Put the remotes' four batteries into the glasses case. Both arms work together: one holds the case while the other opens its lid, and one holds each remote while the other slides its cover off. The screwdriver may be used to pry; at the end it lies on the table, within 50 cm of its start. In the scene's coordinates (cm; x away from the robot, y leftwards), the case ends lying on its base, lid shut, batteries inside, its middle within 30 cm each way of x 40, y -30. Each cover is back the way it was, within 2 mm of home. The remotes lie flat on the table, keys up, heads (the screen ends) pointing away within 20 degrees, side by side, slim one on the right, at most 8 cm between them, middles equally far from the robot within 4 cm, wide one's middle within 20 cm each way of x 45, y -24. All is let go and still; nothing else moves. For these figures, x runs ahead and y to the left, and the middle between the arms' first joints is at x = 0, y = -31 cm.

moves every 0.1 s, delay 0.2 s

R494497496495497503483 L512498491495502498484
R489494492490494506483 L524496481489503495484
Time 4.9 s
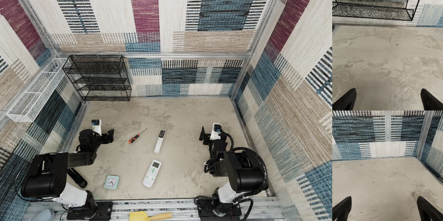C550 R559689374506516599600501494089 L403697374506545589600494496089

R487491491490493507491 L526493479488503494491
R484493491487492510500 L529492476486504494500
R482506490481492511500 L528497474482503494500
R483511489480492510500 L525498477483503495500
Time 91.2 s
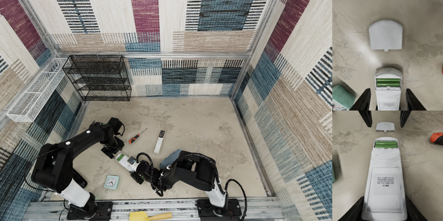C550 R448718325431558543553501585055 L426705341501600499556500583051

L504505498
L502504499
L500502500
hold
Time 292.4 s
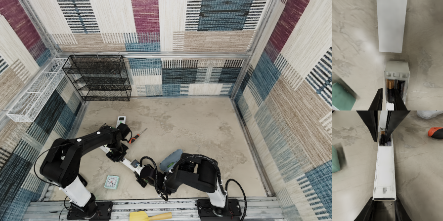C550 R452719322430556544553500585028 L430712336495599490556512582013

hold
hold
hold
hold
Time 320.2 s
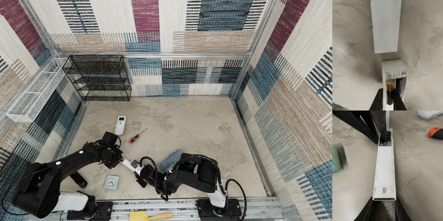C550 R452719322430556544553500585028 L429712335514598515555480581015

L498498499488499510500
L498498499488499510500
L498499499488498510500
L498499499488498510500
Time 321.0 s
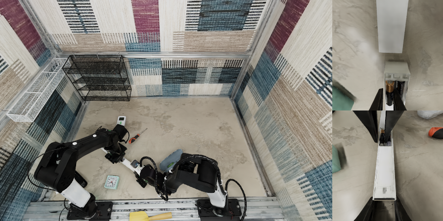C550 R452719322430556544553500585028 L430712335498600492556508583015

hold
hold
L499499501496499505500
L499499501493500507500
L499499501491500508500
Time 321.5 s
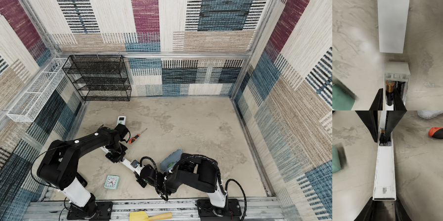C550 R452719322430556544553500585028 L430712335496599489555511582015

L499498501491500508500
L500498501491500507500
L500498501491500507500
L500498502491500507500
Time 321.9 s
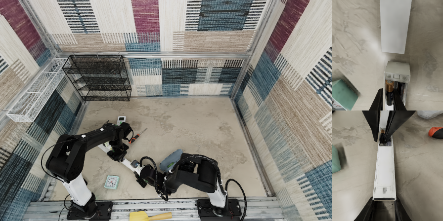C550 R452719322430556544553500585028 L430712335489597478554525580015

L500498502491499507500
L500498502491500508500
L500498502491500508500
L500498502491500508500
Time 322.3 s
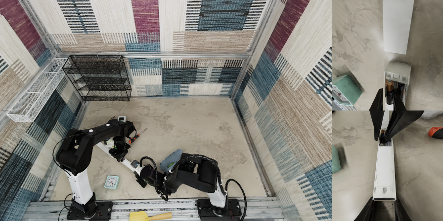C550 R452719322430556544553500585028 L430711336482593467552537577015

L500498501491500507500
L500498501494500505500
L499499501498500503500
hold
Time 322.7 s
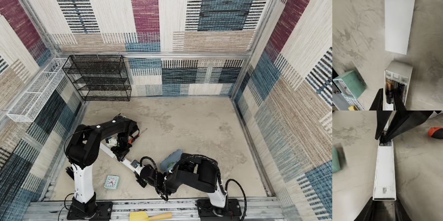C550 R452719322430556544554500584028 L430711336477588459550547573015

hold
hold
L500499501500500502492
L500499502500500501492
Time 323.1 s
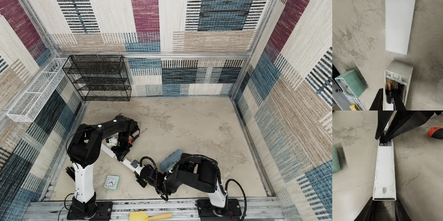C550 R452719322430556544554500584028 L430711336476588459550547573015

L499498500
L498497500
L499498500
L499498500
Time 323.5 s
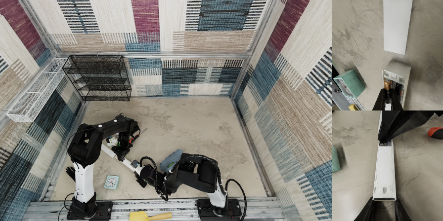C550 R452719322430556545553499585028 L431712337476588459549547573009

L499498499
L498498499
L498498499
L499498499
L499498499
L499498499
L499498499
L499498499
L499498499
L499498499
L499493499
L499489499
L499480499
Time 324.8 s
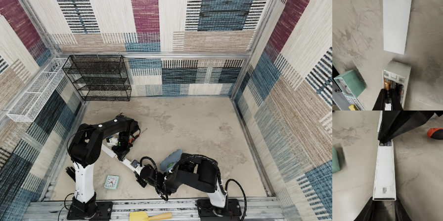C550 R452718322430556545554499584028 L431711337476588459549547573009

R501502499 L500472498
R502503499 L500475497
L502484497
L503493495
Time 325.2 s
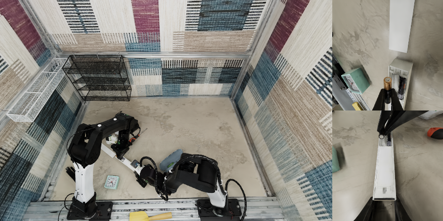C550 R452719322430556545554499584028 L430705338473587459549549572009

L504498497
L505500499501498497500
L505500500502498497500
L505500500502499497500
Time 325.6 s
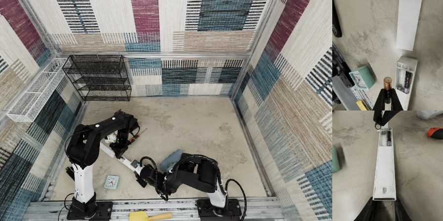C550 R452719322430556545554499584028 L429704337472586458549550572009

L505500500501499497500
L504502500501499497500
L503503499
L502503500
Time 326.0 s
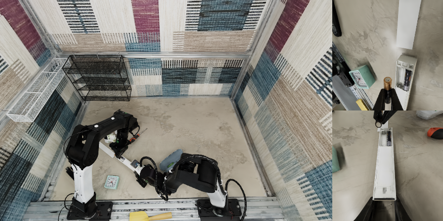C550 R452719322430556545554499584028 L430703337474587459549549572009

L501502500
hold
hold
hold
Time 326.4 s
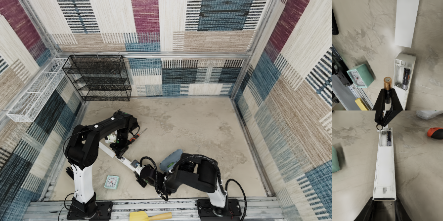C550 R452719322430556545554499584028 L430703337475588459549548573009

hold
L509497505500507496500
L518493511500514493500
L527489517501520489500
L531488519501524488500
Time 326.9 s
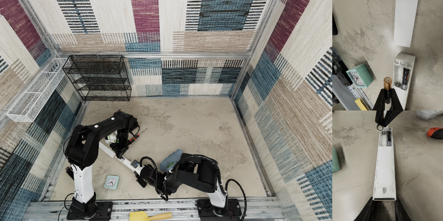C550 R452719322430556545554499584028 L432703337476589461553546571009

L529490516498525488500
L527493514496526490500
L528494515496526490500
L529495514497526490500
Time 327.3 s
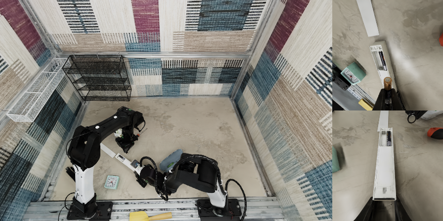C550 R452719322430556545554499584028 L442698344481594471574533559009

L530495512498526490500
L529495510498527490500
L530497509499527490500
L531498508499527490500
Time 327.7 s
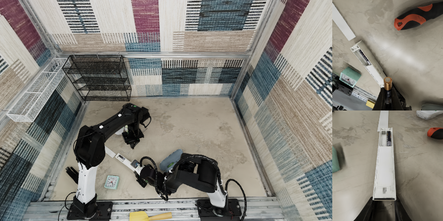C550 R452719322430556545554499584028 L451694348485596477589524539009

L532500506500527490500
L534500506500527489500
L534501504501527489500
L536502505502527489500
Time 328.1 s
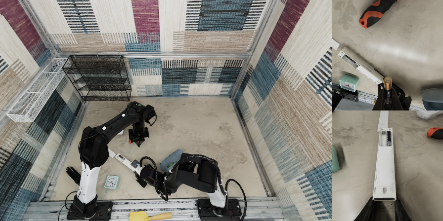C550 R452719322430556545554499584028 L461691349490598481599512512009

L537503503503527488500
L539504504504527488500
L540505503505527487500
L541504503506527486500
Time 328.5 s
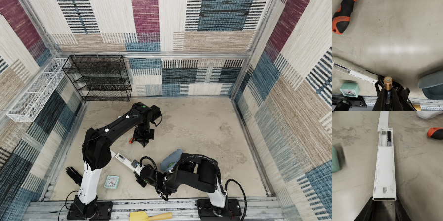C550 R452719322430556545554499584028 L468690348495599484599504490009

L543504502507527486500
L542503501507527486500
L542503499507527486500
L542502498507527486500
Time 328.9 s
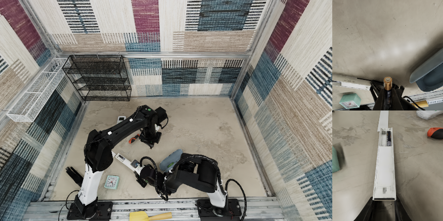C550 R452719322430556545554499584028 L479691345503599489592493462009

L542502497507526485500
L543501497508526485500
L545501497508526485500
L545499498509525485500
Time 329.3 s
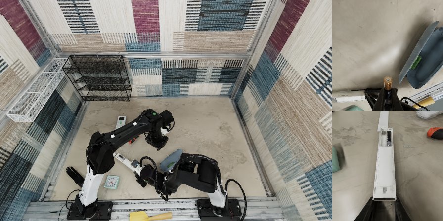C550 R452719322430556545554499584028 L487691342509599490581487443009

L539499500508520487500
L535501502506514489500
L531503503505509492500
L530504504504506493500
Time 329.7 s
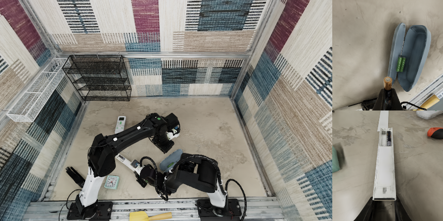C550 R452719322430556545554499584028 L495691339516598492567483428009

L530505505504505494500
L529504506503505494500
L526504507503504494500
L524503506503503494500
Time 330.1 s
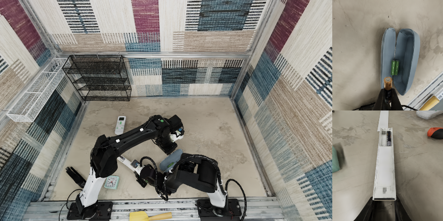C550 R452719322430556545554499584028 L500692337517598492564483425009

L523504505503503494500
L524504505503503494500
L523503506503503494500
L521503507503502494500
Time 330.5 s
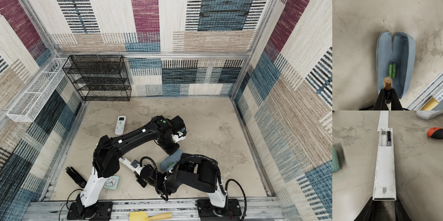C550 R452719322430556545554499584028 L502693337518598492563482424009

L518502508503502494500
L518501508503502494500
L517502508503502495500
L517502508503502495500
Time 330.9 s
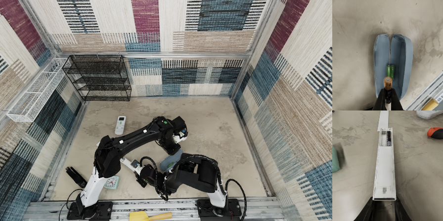C550 R452719322430556545554499584028 L503693337518598492562482424009

L515502507502502495500
L510501504501501497500
L505499502
L502498501
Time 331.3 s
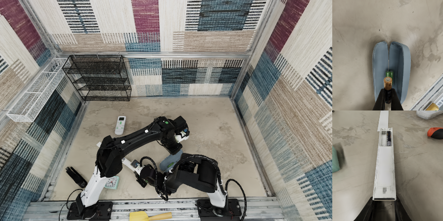C550 R452719322430556545554499584028 L506694338522597493561481423009

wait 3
L501512499500500502500
L502521498500500503500
L502523498500500504500
L500527498499499504500
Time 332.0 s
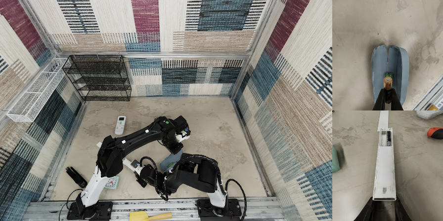C550 R452719322430556545554499584028 L508695338523597494560481422009

L497527499499499504500
L496526500500498504500
L496521500500498504500
L497519500500498503500
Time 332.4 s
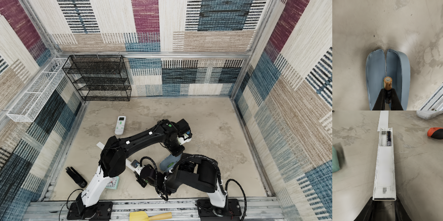C550 R452719322430556545554499584028 L509700338522597493559481422009

L497518500500498503500
L496518499500498503500
L496519499500498504500
L496520499500498504500
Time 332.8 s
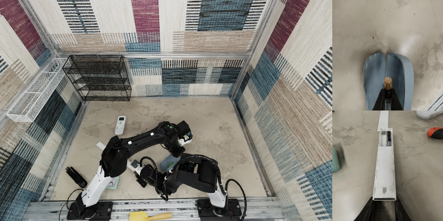C550 R452719322430556545554499584028 L510703338522597493559481421009

L496519499500498504500
L494516499500497503500
L493513499500497503500
L493510500500497503500
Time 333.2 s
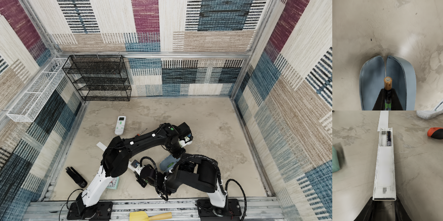C550 R452719322430556545554499584028 L511706338522597493559481421009

L494506501500498503500
L494505501500498503500
L494505500500498503500
L494505500500498503500
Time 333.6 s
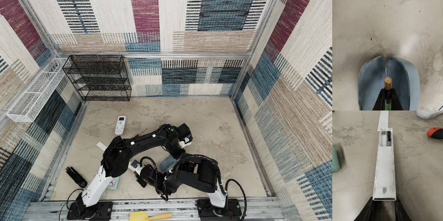C550 R452719322430556545554499584028 L511707338521598493559482422009

L495504499
L498502500
hold
hold
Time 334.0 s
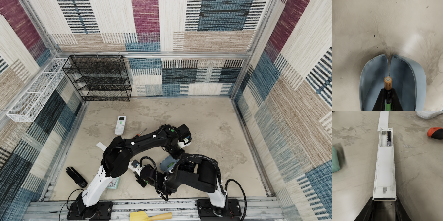C550 R452719322430556545554499584028 L509708338519598494561484423009

hold
L500500499499501500507
L500500499499501500507
L500500499499501500505
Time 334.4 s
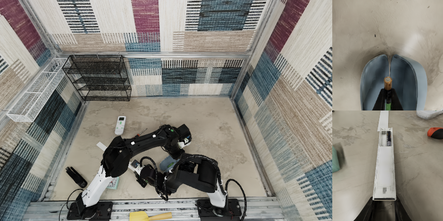C550 R452719322430556545554499584028 L509708338519598494561484423010

hold
hold
L501498500
L502497501
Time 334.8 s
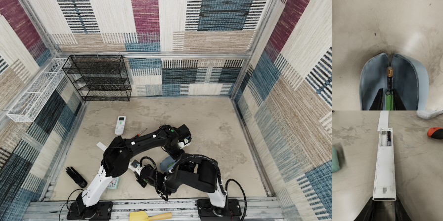C550 R452719322430556545554499584028 L509709337518598493561484423015

L502498501
L502498501
hold
hold
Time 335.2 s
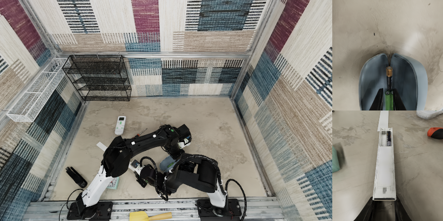C550 R452719322430556545554499584028 L509709337518598493561483422015

L498482502501499498500
L495465503502499498500
L484452506503499497500
L474442509503499496500
L461450513502493496500
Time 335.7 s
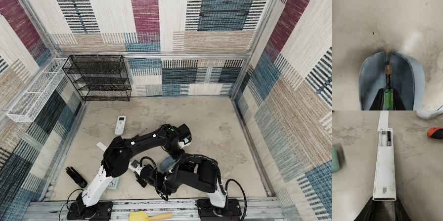C550 R452719322430556545554499584028 L509706337518598492560483422015

L453464515501487498500
L458483509500487500500
L464494507498483500505
L469497508499479499505
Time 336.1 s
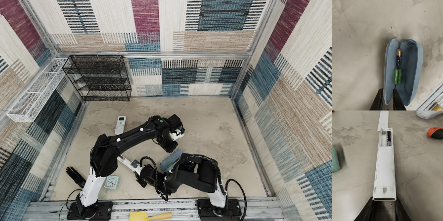C550 R452719322430556545554499584028 L496694342521598495567482428015

L469495511500475498500
L470491515501472497500
L470490517501471497500
L469492516501470497500
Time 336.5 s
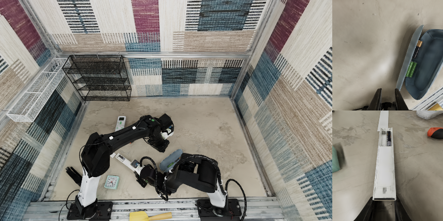C550 R452719322430556545553499584028 L487696343519598495580481443019

L468494513501470498500
L467495512501470498500
L467494511502470498500
L467494510502470498500
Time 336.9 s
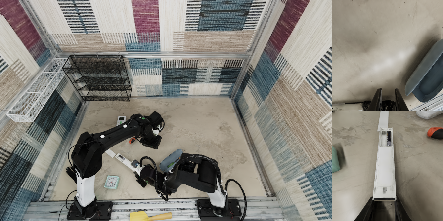C550 R452719322430556545553499584028 L477697347521598498593480468019

L466495507502470499500
L466496505501470499500
L466497502501470498500
L465497501501470498500
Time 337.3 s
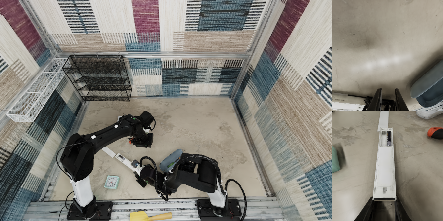C550 R452719322430556545553499584028 L467697348521598502598479495019

L465497499502470498500
L465497498502470499500
L465498495502470499500
L464499493502470499500
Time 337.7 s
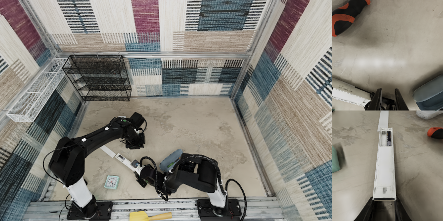C550 R452719322430556545553499584028 L457698347521598506595478522019

L464500491501469499500
L463500490501469499500
L464500490502469499500
L464501489502470499500
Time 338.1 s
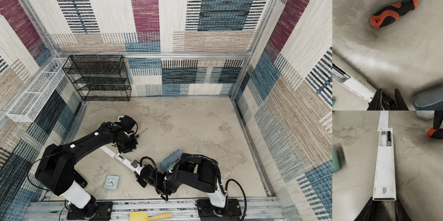C550 R452719322430556545553499584028 L447698344520598510585478548019

L466502489501471499500
L469503491501473499500
L475504493501477499500
L482508495502483500500
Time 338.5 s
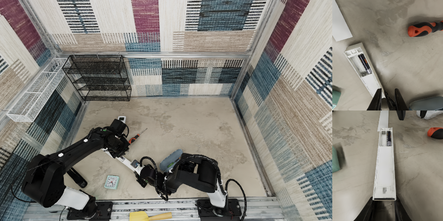C550 R452719322430556545553499584028 L437699340518597515567477571019

L487511497502488501500
L489512498502491501500
L490511499502492501500
L490510499502493501500
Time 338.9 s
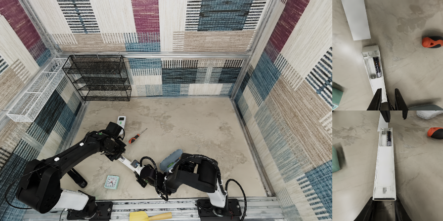C550 R452719322430556545553499584028 L434701339517597516560477577019

L491510499502494501500
L491510499502494501500
L491509499502494501500
L492506499502495502500
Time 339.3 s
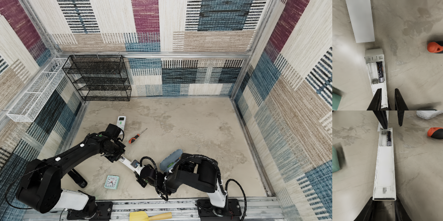C550 R452719322430556545553499584028 L434704339517597517557476579019

L493504499502496502500
L493503499502497502500
L493503498501497502500
L493503497501497502500
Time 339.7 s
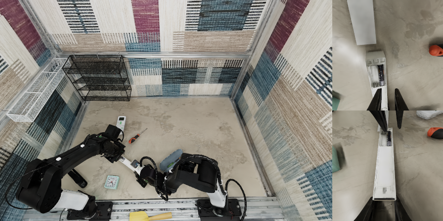C550 R452719322430556545553499584028 L433704339517597518556476579019

L494502497501497502500
L496500499
L498499501
hold
